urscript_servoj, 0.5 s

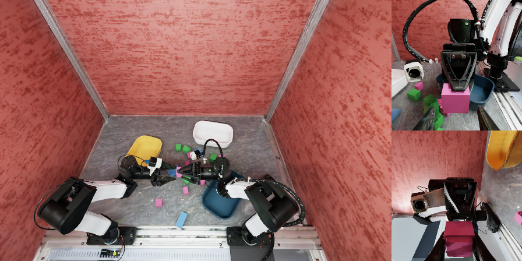R joints 33 89 26 64 -56 91, 214 1 202, 1 100 -1, 0 -1 -100, 31. L joints -25 86 22 62 64 -1, 217 35 197, 1 -100 -2, -100 -1 2, 52. Camera -114 -64 906, 63 0 -78, 0 -100 0
servoj([0.5815, 1.5529, 0.4528, 1.1152, -0.9854, 1.5965]) # right
rq_move(172) # right
servoj([-0.4290, 1.4926, 0.3911, 1.0889, 1.1218, -0.0126]) # left
rq_move(117) # left

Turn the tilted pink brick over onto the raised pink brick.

servoj([0.6732, 1.3847, 0.5968, 0.3379, -0.8495, 1.2261]) # right
rq_move(255) # right
servoj([-0.2100, 1.5475, 0.3911, 1.2505, 1.3028, -0.4201]) # left
rq_move(90) # left
